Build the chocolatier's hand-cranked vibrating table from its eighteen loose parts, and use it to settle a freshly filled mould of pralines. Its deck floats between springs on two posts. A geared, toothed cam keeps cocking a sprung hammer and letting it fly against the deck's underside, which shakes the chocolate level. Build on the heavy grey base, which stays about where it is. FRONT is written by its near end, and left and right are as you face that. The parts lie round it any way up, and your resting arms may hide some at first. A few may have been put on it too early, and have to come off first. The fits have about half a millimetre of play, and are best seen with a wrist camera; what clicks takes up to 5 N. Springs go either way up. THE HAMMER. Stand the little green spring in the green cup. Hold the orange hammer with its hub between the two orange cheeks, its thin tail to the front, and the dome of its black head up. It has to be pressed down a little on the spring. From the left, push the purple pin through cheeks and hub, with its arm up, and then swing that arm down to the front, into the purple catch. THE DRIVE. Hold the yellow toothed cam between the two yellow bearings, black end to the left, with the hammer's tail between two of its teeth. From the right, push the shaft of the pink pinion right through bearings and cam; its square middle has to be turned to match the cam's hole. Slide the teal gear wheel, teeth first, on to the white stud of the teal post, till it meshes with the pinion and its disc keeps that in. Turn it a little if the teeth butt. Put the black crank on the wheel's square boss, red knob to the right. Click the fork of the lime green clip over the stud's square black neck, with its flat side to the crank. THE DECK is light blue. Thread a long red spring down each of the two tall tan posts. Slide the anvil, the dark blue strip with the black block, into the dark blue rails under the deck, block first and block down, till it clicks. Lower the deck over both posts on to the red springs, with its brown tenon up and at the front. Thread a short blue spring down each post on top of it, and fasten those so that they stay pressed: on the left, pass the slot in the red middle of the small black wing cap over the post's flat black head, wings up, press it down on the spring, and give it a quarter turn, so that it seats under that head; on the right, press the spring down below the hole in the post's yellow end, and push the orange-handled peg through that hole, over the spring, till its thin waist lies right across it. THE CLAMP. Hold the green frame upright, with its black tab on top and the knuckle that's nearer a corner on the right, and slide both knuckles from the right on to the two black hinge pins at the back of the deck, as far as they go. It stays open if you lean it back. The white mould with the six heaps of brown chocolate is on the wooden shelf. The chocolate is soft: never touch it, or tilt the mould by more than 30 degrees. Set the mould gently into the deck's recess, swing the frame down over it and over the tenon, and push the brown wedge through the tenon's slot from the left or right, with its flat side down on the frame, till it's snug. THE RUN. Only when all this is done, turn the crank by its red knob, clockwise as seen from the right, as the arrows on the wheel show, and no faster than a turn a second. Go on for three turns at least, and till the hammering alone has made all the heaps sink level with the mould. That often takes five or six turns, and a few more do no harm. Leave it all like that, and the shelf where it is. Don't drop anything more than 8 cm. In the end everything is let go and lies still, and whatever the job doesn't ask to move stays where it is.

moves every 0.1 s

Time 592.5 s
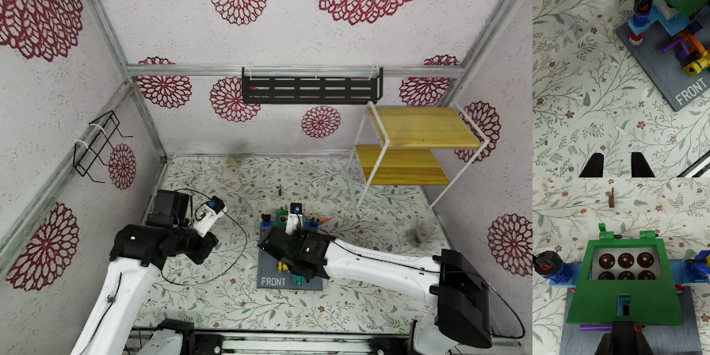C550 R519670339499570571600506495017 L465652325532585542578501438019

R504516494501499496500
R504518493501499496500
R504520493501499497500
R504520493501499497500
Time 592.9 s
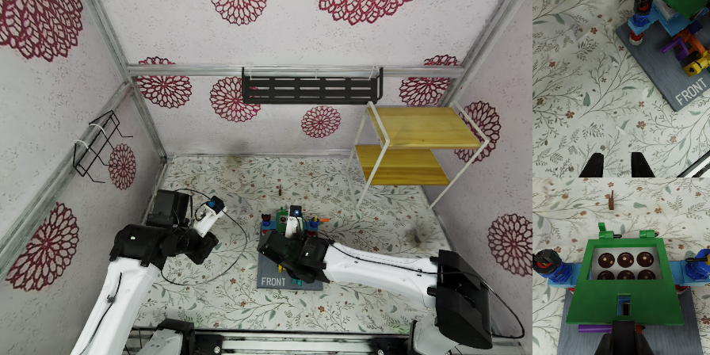C550 R519671339500567574600505495017 L465652325532585542578501438019

R504521494500499497500
R504522494500499497500
R504521494499499497500
R504522494499500497500
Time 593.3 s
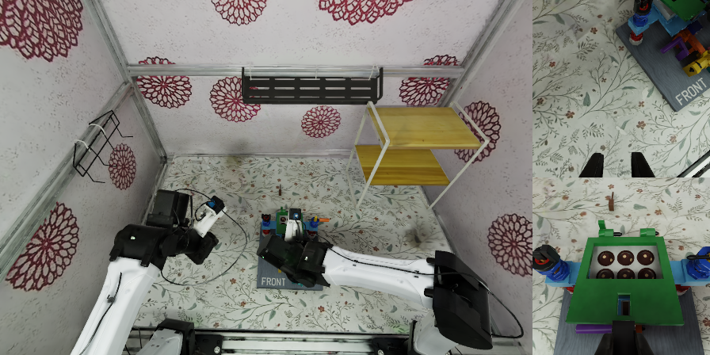C550 R519673338500566575600504496017 L465652325532585542578501438019

R504522494
R504523495
R504523495499500498500
R504522495
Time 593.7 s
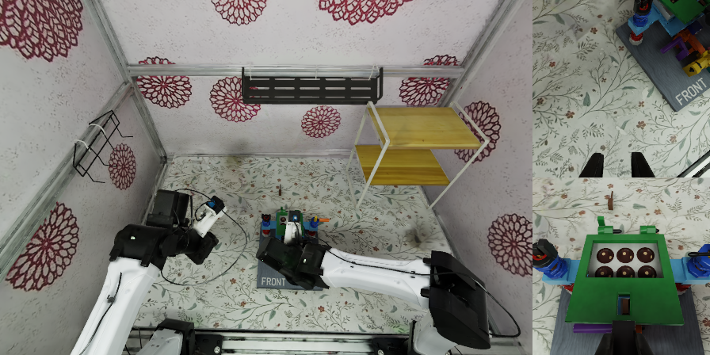C550 R519674338501565576600503496016 L465652325532585542578501438019

R500500500500500500500
R500500500
hold
hold
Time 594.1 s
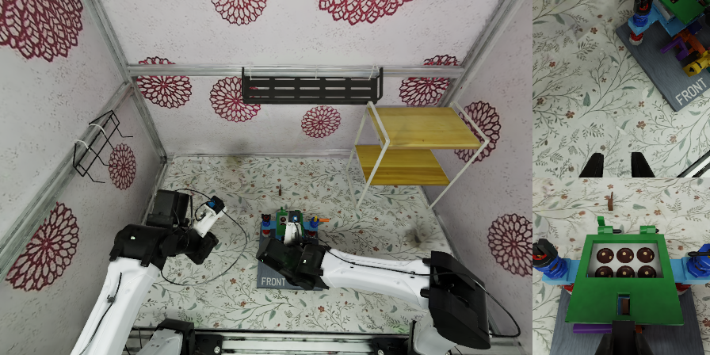C550 R519674338501564576600503496016 L465652325532585542578501438019

hold
R501498501498500500500
R502495502495501500500
R502493502493500500500
R501492501492500500500
